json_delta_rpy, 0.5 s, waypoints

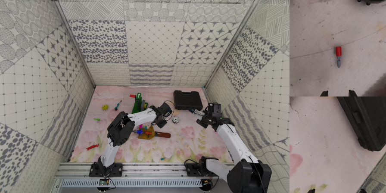R 296 -333 152, 57 -6 -82, 66 -56 50, 43. L 301 -62 60, 20 -27 -94, -81 -59 0, 25. Camera -116 76 888, 64 -1 -77, 0 -100 2

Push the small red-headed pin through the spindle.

{"right": {"position": {"x": 0.0, "y": 0.4, "z": 0.0}, "rotation": {"roll": 0.1, "pitch": 0.0, "yaw": 0.1}}, "left": {"position": {"x": 14.9, "y": -19.6, "z": -46.5}, "rotation": {"roll": -0.8, "pitch": -0.6, "yaw": 1.0}, "grip": 0.26}}
